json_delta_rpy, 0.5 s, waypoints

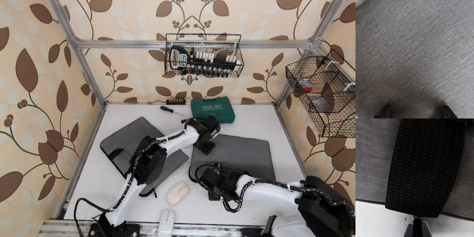R 169 -122 23, 28 0 -96, 2 -100 1, 7. L 379 -81 47, 21 -25 -95, -70 -71 3, 50. Camera -100 30 853, 64 4 -76, 3 -100 -2

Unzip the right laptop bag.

{"right": {"position": {"x": 11.6, "y": 67.9, "z": -4.2}, "rotation": {"roll": 0.0, "pitch": -2.6, "yaw": -1.7}, "grip": 0.00}, "left": {"position": {"x": -13.4, "y": 12.1, "z": -23.7}, "rotation": {"roll": 3.1, "pitch": 3.1, "yaw": -0.1}}}
